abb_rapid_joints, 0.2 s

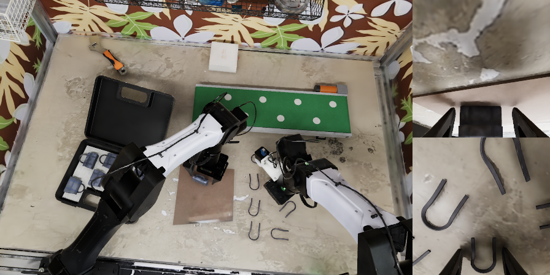R joints 18 96 49 -37 -3 -24, 269 -199 15, 9 9 -99, 68 -74 0, 46. L joints -44 143 120 -85 10 -25, 281 14 22, -34 11 -93, -30 -95 -1, 65. Camera 62 -3 875, 37 2 -93, 8 -100 1
T_ROB_R: MoveAbsJ [18.4,95.5,49.4,-36.7,-2.9,-24.1], vmax, fine, tool0;
T_ROB_R: g_MoveTo 45.8;
T_ROB_L: MoveAbsJ [-43.7,142.6,120.0,-85.2,9.6,-24.9], vmax, fine, tool0;
T_ROB_L: g_MoveTo 64.7;

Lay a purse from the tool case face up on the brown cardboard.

T_ROB_R: g_MoveTo 45.6;
T_ROB_L: MoveAbsJ [-43.5,142.8,120.2,-86.8,10.0,-24.6], vmax, fine, tool0;
T_ROB_L: g_MoveTo 63.9;
